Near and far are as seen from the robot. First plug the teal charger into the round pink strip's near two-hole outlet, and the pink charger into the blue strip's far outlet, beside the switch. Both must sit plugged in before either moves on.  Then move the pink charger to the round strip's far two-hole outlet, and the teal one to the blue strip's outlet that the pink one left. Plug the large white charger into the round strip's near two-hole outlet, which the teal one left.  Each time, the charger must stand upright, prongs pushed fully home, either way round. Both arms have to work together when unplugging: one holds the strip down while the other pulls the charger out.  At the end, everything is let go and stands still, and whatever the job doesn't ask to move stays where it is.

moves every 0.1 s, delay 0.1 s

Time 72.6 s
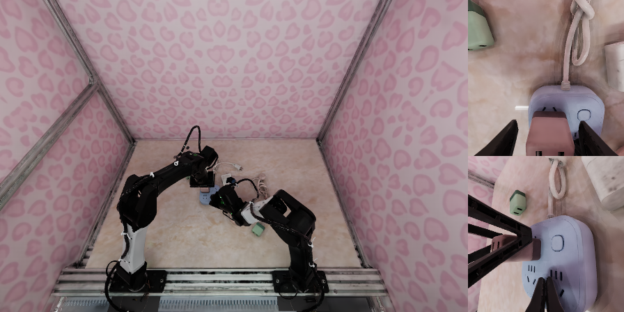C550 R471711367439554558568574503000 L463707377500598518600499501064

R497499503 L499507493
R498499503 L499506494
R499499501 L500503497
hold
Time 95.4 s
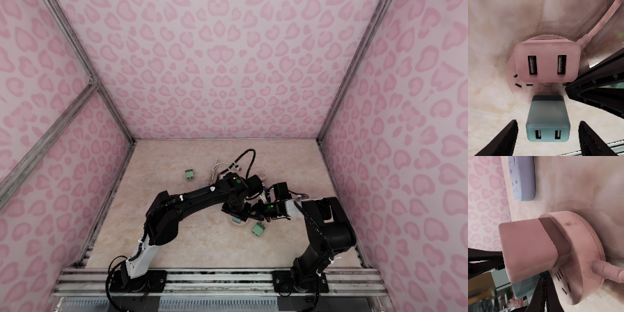C550 R509709343410544503544590499000 L502705338501600501590500457064

R500507501 L501516502
R500507500 L501516502
R500507500 L500516501
R500508500497500499500 L500516501
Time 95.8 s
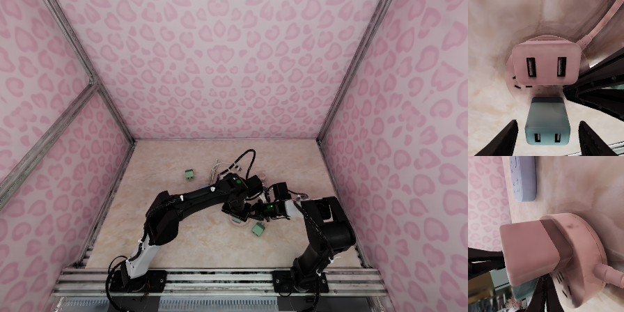C550 R509710344410544503544590499000 L502705338501600501590500457064

R501507500 L500513501
R501504500 L500508501
L500502501
R500499502
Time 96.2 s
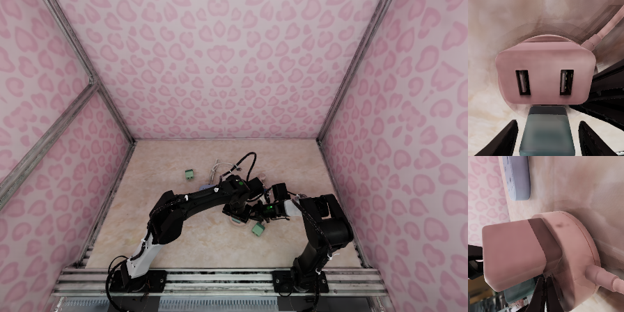C550 R509711343411545501545589497000 L502709338499600500590501457064

R500499502
R500499502
R500499502
R500499502
R500499502
hold
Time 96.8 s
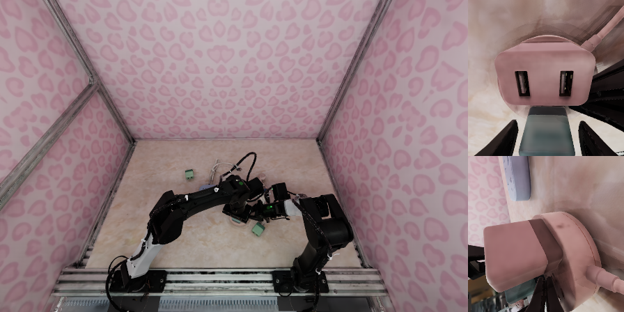C550 R509711343411545501545589497000 L502709338499600500590501457064

hold
hold
R501504500500501499500 L500499500500499499460
R502508499 L500499500500499499460
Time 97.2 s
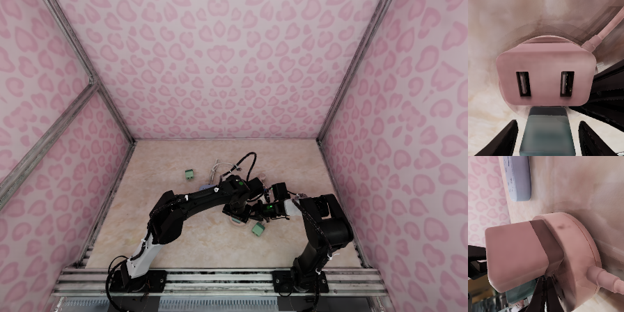C550 R509711344411545501545589497000 L502709338499600500590501457054

R503512497498501497500 L500499500500500499460
R504514495497501496500 L500499500500500499462
R504512495497501497500 L500499500500500499462
R503511495498501497500 L500499500500500499462
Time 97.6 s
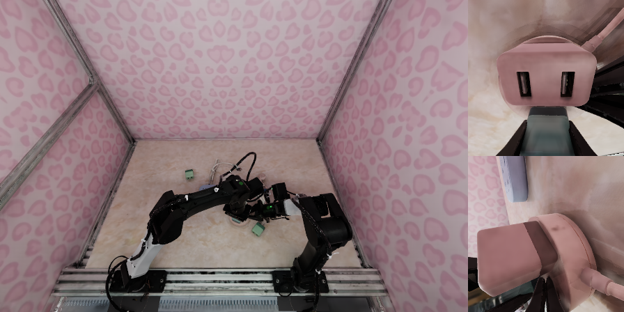C550 R509712344411546502546589496000 L502709339499600500590501457039

R507519491495502494500 L501495500
R510527487492503491500 L502491500
R511529486492503490500 L504485501
R511530485491503490500 L505479501
R511530485491503489500 L506475501
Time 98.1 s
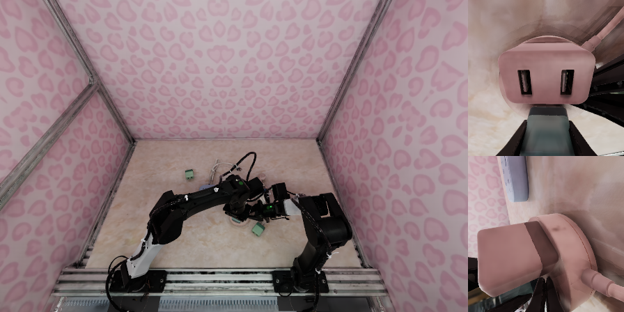C550 R509712344411545501545589497000 L502709339498600500590501457039

R511530485491503489500 L507471501
R511530486491503489500 L507468501
R511530486491504488500 L507466501501500497490
R509523490494503490500 L507468500501500496490
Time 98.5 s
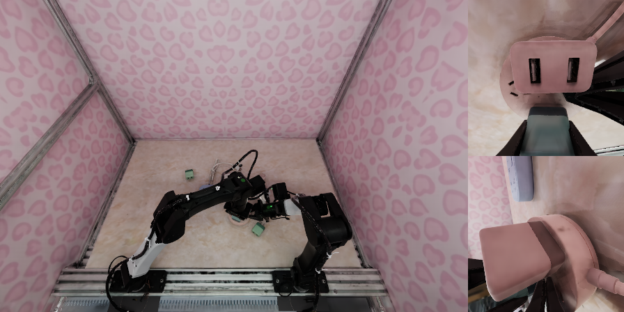C550 R508711344409542501542591498000 L502705339495600499591504458039

R506516494496502493500 L507471500501500496490
R503509495497501496500 L503483498
R503508495498501497500 L498490495
R502507496498501497500 L498493495
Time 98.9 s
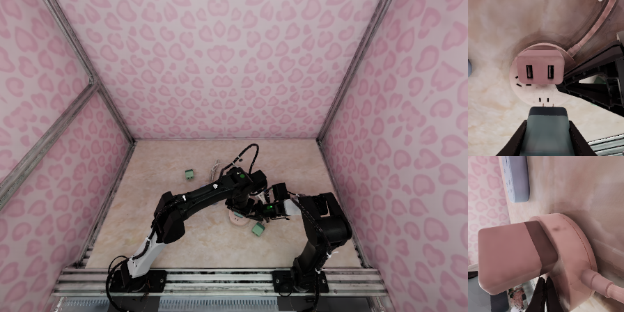C550 R509712344410544502544590497000 L504700340499600501591501458039

R502505497499501497500 L499493495
R501499498501501498500 L500493496
R500493500503501499500 L501493496
R500489502504501500500 L501494497
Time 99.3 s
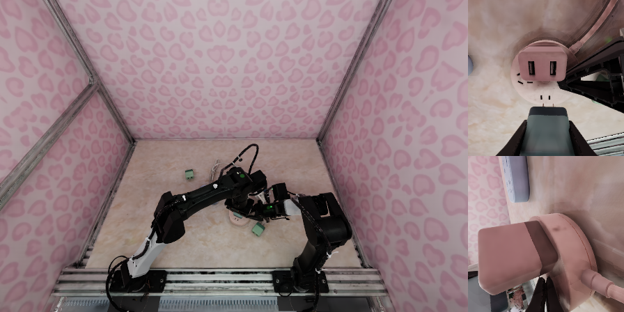C550 R509712344411545502545589497000 L504699340499600500591502458039

R499486502505500501500 L501497497
R499487501504500501500 L500500497
R499487501504500501500 L499501498
R499486502505500501500
